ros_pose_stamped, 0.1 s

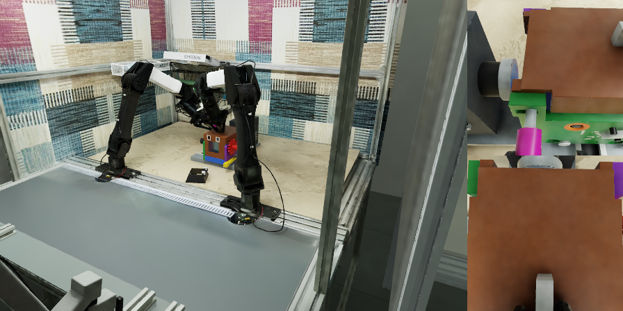R 281 -25 160, 50 -1 -87, -3 -100 0, 24. L 371 71 133, -4 -86 -51, -100 3 1, 37. Camera -864 -705 576, 82 44 -37, 47 -88 0
right_pose: {position: {x: 0.2811, y: -0.0248, z: 0.1600}, orientation: {x: 0.966, y: -0.014, z: 0.258, w: 0.003}}
right_gripper: {position: 0.0243}
left_pose: {position: {x: 0.3712, y: 0.0715, z: 0.1333}, orientation: {x: 0.606, y: -0.622, z: 0.341, w: 0.361}}
left_gripper: {position: 0.0371}

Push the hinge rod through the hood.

right_pose: {position: {x: 0.2811, y: -0.0247, z: 0.1599}, orientation: {x: 0.966, y: -0.014, z: 0.258, w: 0.002}}
right_gripper: {position: 0.0254}
left_pose: {position: {x: 0.3705, y: 0.0616, z: 0.1362}, orientation: {x: 0.601, y: -0.627, z: 0.344, w: 0.357}}
left_gripper: {position: 0.0237}
